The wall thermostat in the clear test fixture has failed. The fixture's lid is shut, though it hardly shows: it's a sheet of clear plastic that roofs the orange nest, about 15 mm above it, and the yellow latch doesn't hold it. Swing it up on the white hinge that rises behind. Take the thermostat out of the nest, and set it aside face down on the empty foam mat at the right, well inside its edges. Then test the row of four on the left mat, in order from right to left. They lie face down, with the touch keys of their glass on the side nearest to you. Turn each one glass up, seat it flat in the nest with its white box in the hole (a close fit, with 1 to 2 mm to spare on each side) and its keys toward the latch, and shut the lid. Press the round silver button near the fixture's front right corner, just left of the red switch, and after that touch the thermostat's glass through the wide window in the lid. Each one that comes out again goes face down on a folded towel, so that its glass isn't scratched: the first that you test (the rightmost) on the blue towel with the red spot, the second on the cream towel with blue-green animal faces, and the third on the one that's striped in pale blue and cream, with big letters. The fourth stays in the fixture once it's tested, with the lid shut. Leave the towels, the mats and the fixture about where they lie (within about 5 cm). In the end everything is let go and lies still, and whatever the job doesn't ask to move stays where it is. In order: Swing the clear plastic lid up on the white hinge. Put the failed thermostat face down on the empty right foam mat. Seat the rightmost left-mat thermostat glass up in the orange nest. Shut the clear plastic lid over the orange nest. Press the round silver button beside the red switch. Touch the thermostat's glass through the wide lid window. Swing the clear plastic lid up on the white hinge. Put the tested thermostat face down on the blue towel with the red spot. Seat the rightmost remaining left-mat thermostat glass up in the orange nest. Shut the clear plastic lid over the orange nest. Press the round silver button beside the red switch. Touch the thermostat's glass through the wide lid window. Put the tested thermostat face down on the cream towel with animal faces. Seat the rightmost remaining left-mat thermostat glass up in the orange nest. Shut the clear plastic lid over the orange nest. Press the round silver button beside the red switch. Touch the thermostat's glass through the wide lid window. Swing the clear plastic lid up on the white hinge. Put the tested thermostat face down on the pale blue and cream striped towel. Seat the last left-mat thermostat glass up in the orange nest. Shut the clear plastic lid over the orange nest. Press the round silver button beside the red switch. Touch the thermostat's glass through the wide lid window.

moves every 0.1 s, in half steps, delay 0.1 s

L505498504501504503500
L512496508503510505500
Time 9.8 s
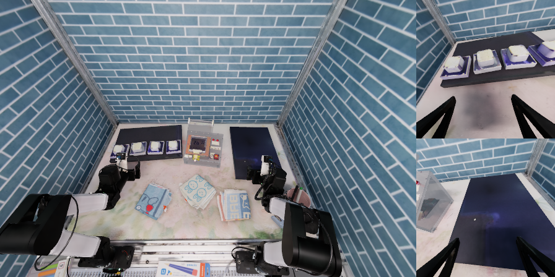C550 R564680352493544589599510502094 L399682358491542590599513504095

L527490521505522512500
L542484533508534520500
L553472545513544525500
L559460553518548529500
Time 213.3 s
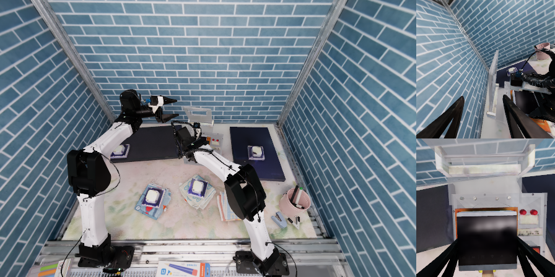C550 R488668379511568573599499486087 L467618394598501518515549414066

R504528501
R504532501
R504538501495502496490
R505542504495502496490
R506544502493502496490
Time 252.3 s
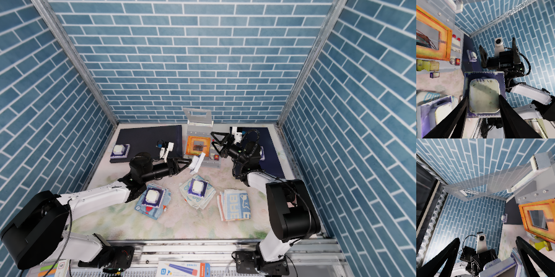C550 R507638366420491560506597523093 L484649338590517539531411467051

R594496533496526501500 L548486476521500526490
R583494529496524501500 L538482479519502519490
R584492532498522499500 L540486479519500521490
R588490535498524499500 L547492479517502525490
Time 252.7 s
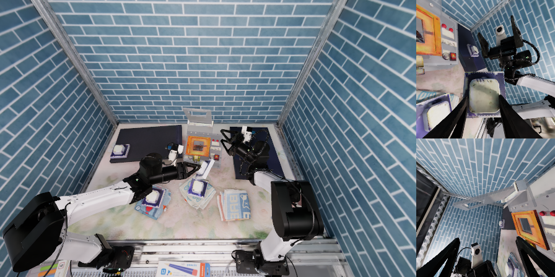C550 R518638369426492566508597521093 L493650333589526536540418460051

R591488536498524499500 L552494481519500527490
R586494534496524501500 L564500472517504531490
R572500530496520501500 L562512472518504535490
R557506525494516500500 L554516477516502535490
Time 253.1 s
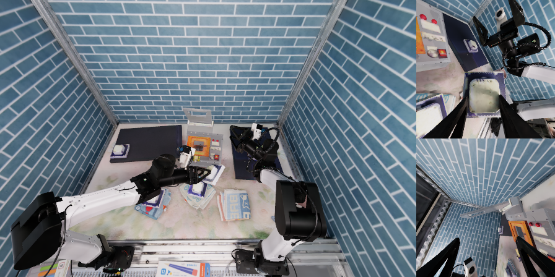C550 R529635373432490572510597523093 L504650327587537533549428451051

R542508520494512500500 L554516477516502535490
R530514516493510502500 L555516478515502537490
R527516515491510501500 L552512481517500533490
R527518515491510501500 L554512476516502535490
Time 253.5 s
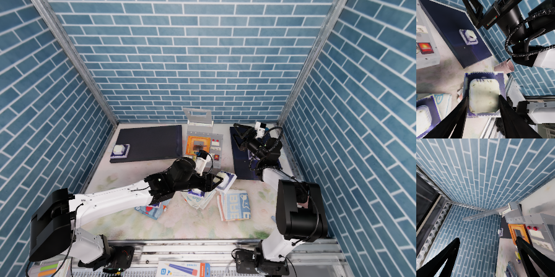C550 R531634374432490573510597523093 L516653321581549531558441444051

R527518515492510499500 L554514476518502535490
R527516515494510500500 L550512481516502535490
R521514513494510500500 L549522478517502537490
R513512511496508501500 L545534479518504542490
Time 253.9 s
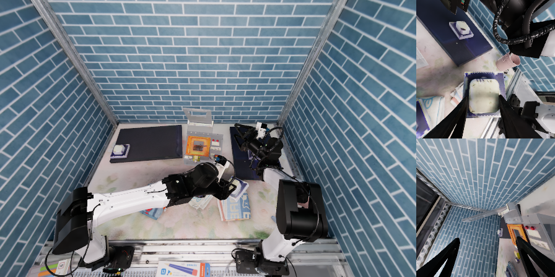C550 R533635375433491574510597521093 L527655315574560530563455436051

R508506507 L530532486516502535490
R504502506 L518550491517502539490
R503500503 L508566496517502544490
L504550506516500535490
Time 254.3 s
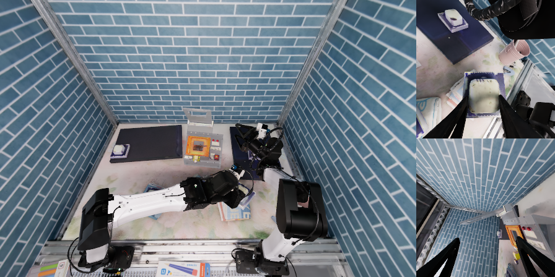C550 R534636376435492576510598519093 L534663310563571531566472431051

L494562506514502534490
L484570510516504535490
L487562515515504530490
L489564513516504528490
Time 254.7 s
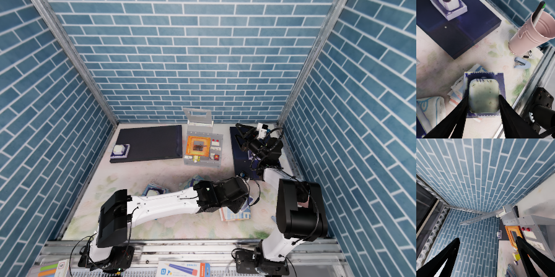C550 R534636376436492576511598519093 L535674310552579532566486426051

L489556509513502523490
L492544510513502519490
L494534511511500512490
L496526513510498508490
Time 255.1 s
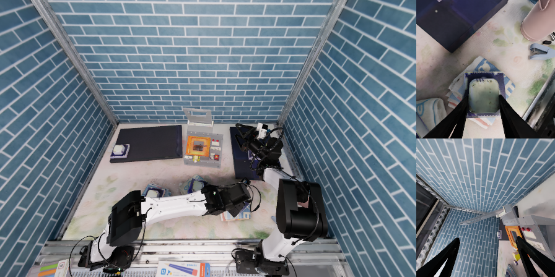C550 R534636376436492576511598519093 L534684309544583533564496423051

L496522513509496505490
L494520513507496504490
L494526513507494504490
L492530512505494504490
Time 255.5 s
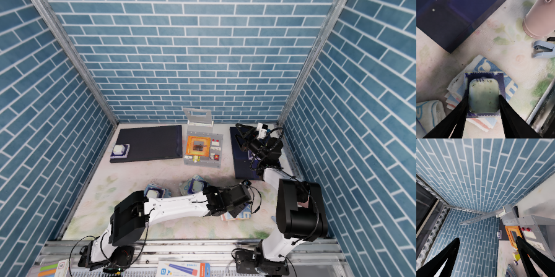C550 R534636376436492576511598519093 L534685310544583534564497423051

L490536511505494504490
L489538509504494506490
L485542508504496506490
L483544507504496508490
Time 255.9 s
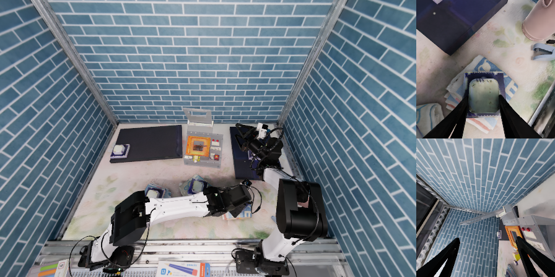C550 R534636376436492576511598519093 L536685311546581535564497423051

L482544505501496509490
L478542503501496511490
L476542503501496511490
L476542503501496511490
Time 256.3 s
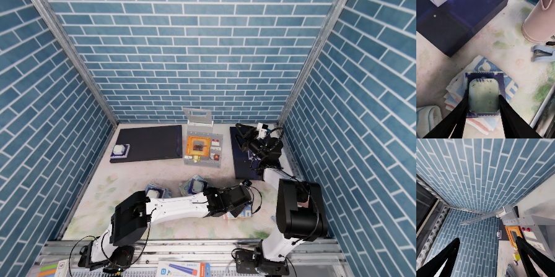C550 R534636376436492576511598519093 L536685311547580536564497423051

L476542503500494513490
L476540503498494512490
L475540500498496512490
L474538502498496512490
